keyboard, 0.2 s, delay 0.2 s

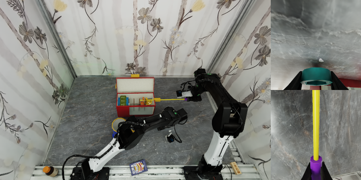R 367 756 543, -12 98 16, -4 -17 99, 15. L 177 858 409, -13 93 35, -93 1 -36, 50. Camera 891, 1 77 63, 100 -1 0

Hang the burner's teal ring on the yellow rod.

R> x15 L> a6 r14 s2 k4 q3 l6 x5
